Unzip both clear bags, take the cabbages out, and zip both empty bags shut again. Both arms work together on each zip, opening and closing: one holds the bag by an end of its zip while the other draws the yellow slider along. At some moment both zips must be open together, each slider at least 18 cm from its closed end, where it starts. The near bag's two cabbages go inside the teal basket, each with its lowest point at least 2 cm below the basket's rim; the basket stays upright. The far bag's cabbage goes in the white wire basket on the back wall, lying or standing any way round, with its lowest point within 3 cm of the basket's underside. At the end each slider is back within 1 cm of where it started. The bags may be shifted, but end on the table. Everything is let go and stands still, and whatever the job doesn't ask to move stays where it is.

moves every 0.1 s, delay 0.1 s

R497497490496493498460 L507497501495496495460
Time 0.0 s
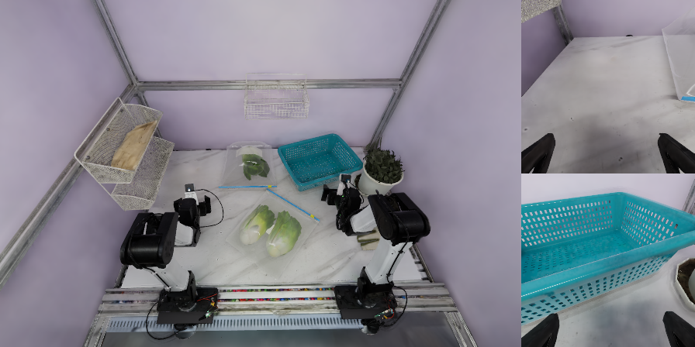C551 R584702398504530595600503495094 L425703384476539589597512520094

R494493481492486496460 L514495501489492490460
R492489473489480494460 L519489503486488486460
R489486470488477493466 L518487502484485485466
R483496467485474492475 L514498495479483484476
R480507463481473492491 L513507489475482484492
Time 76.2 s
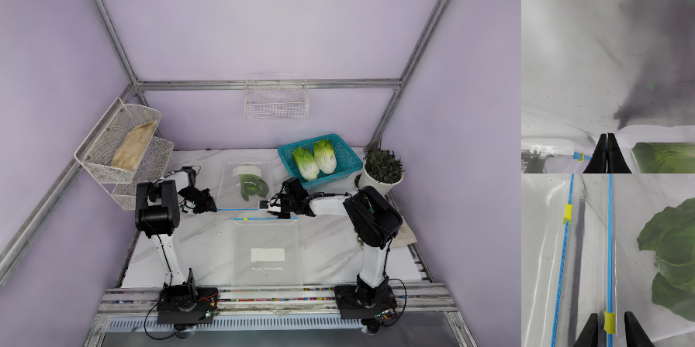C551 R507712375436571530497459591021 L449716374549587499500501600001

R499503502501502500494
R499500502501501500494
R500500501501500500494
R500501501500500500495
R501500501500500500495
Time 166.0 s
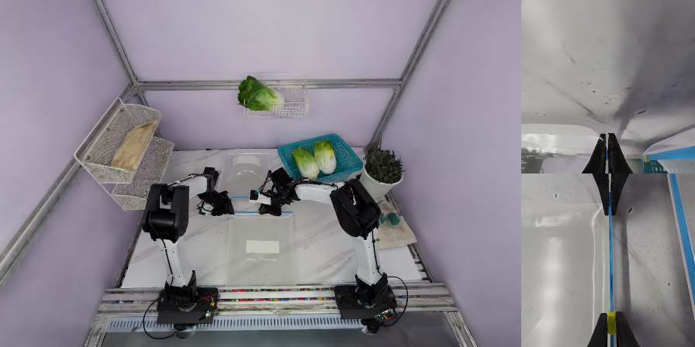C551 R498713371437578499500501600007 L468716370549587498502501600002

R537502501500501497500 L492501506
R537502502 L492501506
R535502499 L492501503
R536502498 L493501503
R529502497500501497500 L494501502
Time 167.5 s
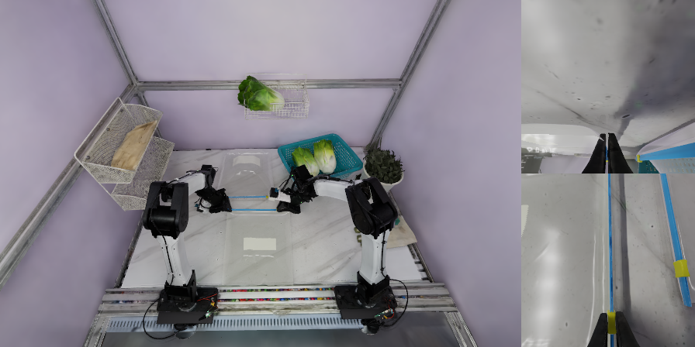C551 R518713374437578499501501600006 L465716373548587498502502600002

R514501493
R512501494
R511501494
R511500494
R511500494
R510501494
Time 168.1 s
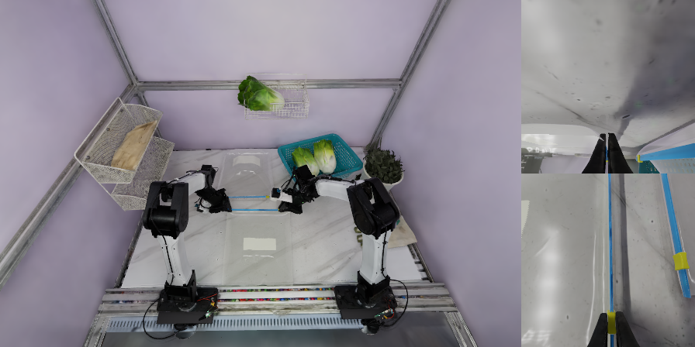C551 R520713374437578500501501600006 L465716373549587497502502600002

R506501496
R503501497
R502500498
hold
hold
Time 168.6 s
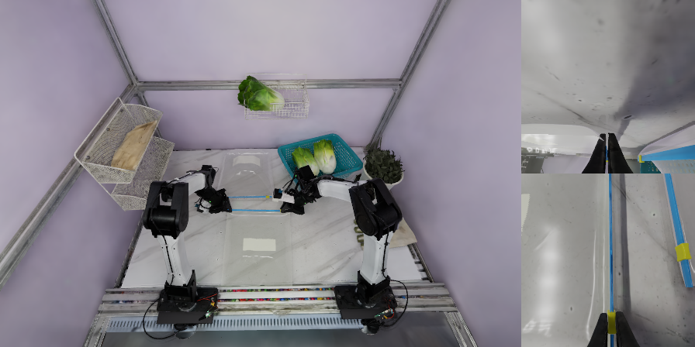C551 R522713373438579500501501600006 L465716373549587497503502600002

hold
hold
hold
R499500499500500500518 L500500501501500500514
R499500500500500500518 L500500501501500500513
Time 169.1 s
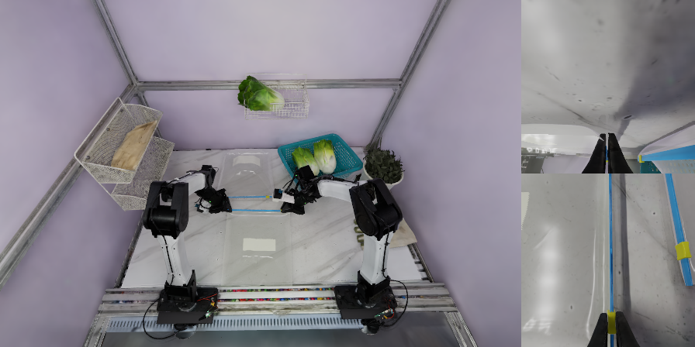C551 R522713373439579500501501600009 L465716373548588497503502600004

R498500500500500501512 L501499501501500499508
R496497502 L502498500
R496497502 L503498499
R496497502 L503498499
R496497502 L503498499
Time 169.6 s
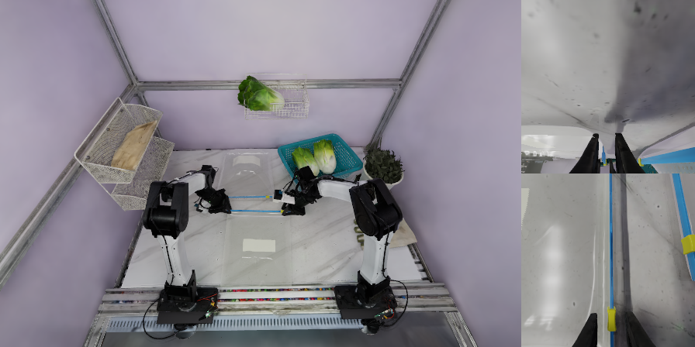C551 R523714372441580499502503600024 L465717373547588498503501600014

R496497501 L502497500
R504488500 L496486500
R513478499 L490476500
R520470498 L483466500
R523467496 L480457502
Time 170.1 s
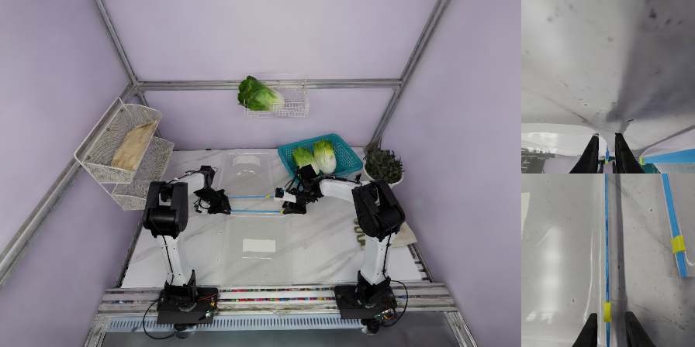C551 R525710373439580501503501600024 L463715372548588496503503600014

R523463488499498500523 L479449495502501500533
R522459482499497500523 L478445486501501500533
R523453475499497500513 L477443476499501500517
R524450471498497500500 L476442470
R524450468497497500500 L476442466
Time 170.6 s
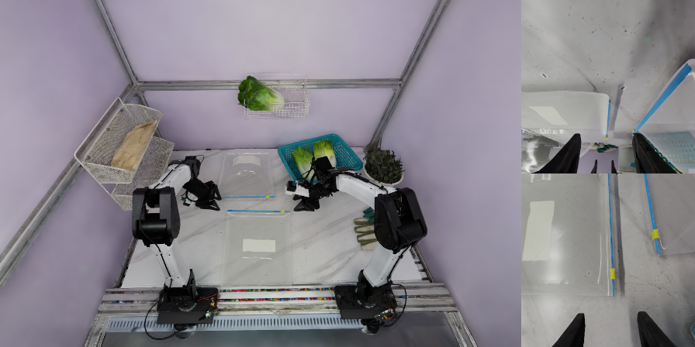C551 R534694369439579504504499600046 L454698371548588499502500600047

R524451466496497500500 L476443464
R516469473496497500500 L485459472498502500500
R508485481495497500500 L493476480498503500500
R502498489495497499500 L499489487498503500500
R500501494496497499500 L500494493
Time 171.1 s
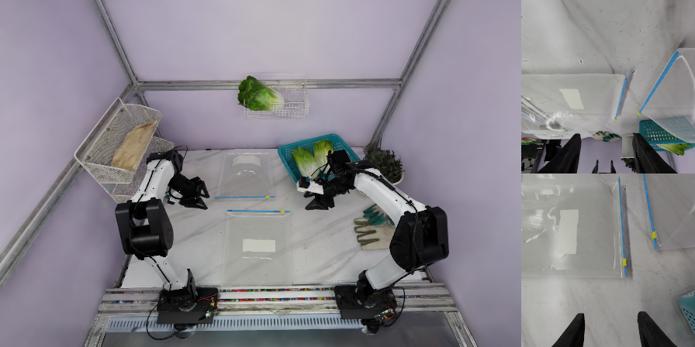C551 R541680361439579504504499600047 L447683363548588499502500600047

R500501497497497500500 L500494496
L500494497
L499494498
R500502500 L499494500
L499495501
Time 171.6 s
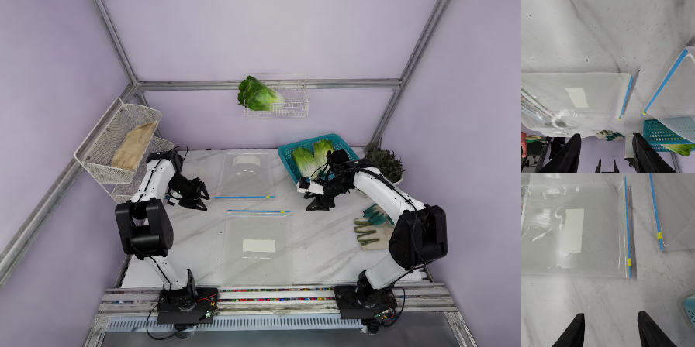C551 R541680360439579500501501600047 L447683361549587497503502600047

L499497501
hold
hold
hold
hold
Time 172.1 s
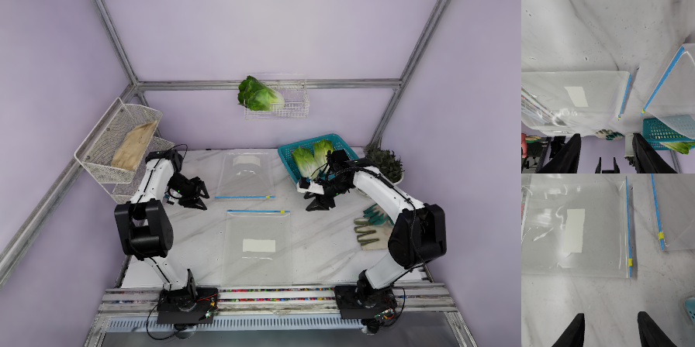C551 R541680360438579500501501600047 L447682361548587497504501600047

hold
hold
hold
hold
hold
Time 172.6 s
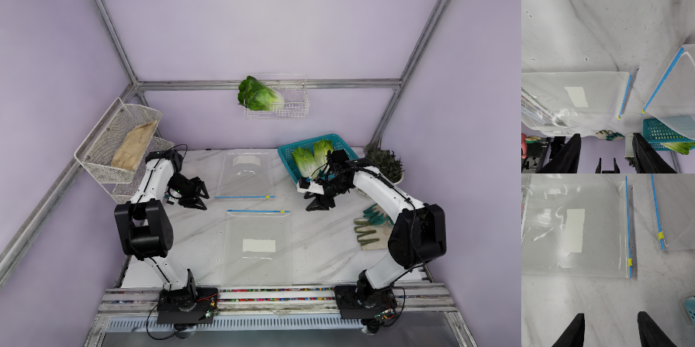C551 R541680360438579500501501600047 L447682361548588497504501600047

hold
hold
hold
hold
hold
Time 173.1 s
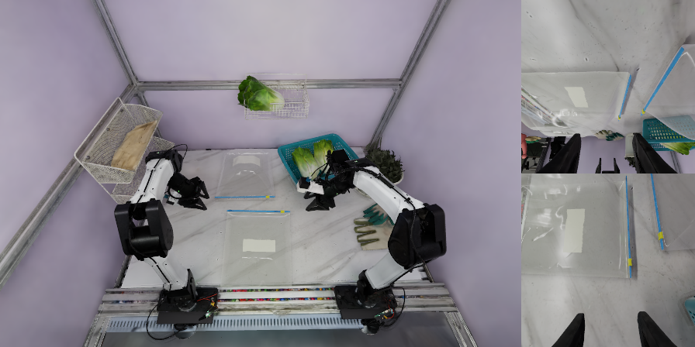C551 R541680360438579500501501600047 L447682361548588497504501600047

done
